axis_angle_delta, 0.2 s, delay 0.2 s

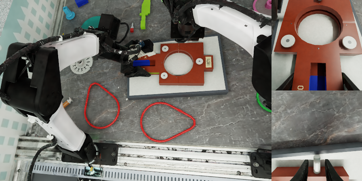R 416 -21 63, 28 0 -96, -2 -100 -1, 30. L 318 116 47, 0 -71 -71, -100 0 0, 72. Camera -1 3 712, 31 21 -93, 7 -98 -20

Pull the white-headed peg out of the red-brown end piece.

right position: -0.2 -0.1 -0.9; rotation: -0.33 0.94 0.13 0.9; gripper: 3.1
left gripper: 3.1
